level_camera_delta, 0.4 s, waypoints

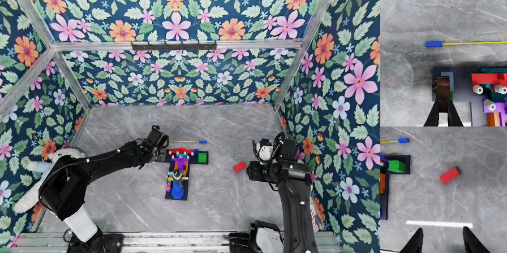R 237 704 337, -18 87 45, 98 21 0, 50. L -164 795 486, 2 81 58, 100 3 -8, 12. Camera 883, -1 78 62, 100 1 0

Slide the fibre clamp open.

R500501500500500500501 L502490526478499498497
